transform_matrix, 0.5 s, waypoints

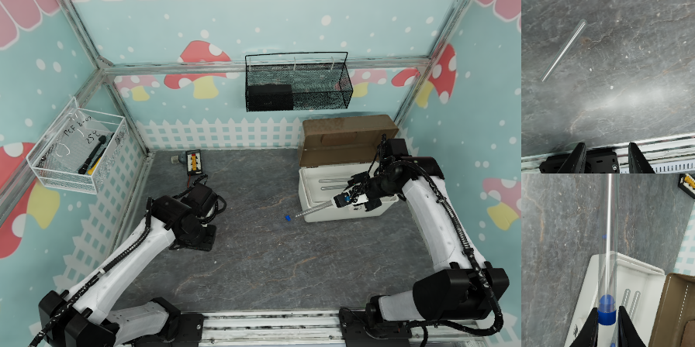R 294 -218 254, 25 50 -83, 84 32 44, 13. L 195 200 178, 15 -3 -99, -17 -99 1, 38. Camera -108 29 884, 62 0 -78, -1 -100 -1
right matrix: -0.488 0.837 0.246 0.294 0.802 0.319 0.505 -0.218 0.344 0.444 -0.827 0.254; gripper: 0.013
left matrix: 0.973 -0.170 0.154 0.195 -0.166 -0.986 -0.034 0.200 0.157 0.007 -0.988 0.178; gripper: 0.038

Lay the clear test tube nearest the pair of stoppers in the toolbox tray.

right matrix: -0.310 0.940 0.145 0.334 0.865 0.215 0.454 -0.276 0.395 0.266 -0.879 0.250; gripper: 0.000
left matrix: 0.975 -0.168 0.148 0.196 -0.167 -0.986 -0.017 0.202 0.149 -0.008 -0.989 0.181
